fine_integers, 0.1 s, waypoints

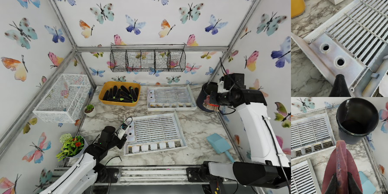R 339 -363 299, 57 -20 -80, -28 -96 4, 17. L 213 175 71, 56 -46 -69, -63 -77 0, 0. Camera -53 42 802, 63 0 -77, -1 -100 0
33890,-36256,29949,28344,-3808,9462,1667,21309,17550,7101,25123,-8959,10730,0

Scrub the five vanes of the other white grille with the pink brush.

39548,-39652,32496,28490,-3189,10788,0,20903,17917,6509,25533,-8943,10322,0
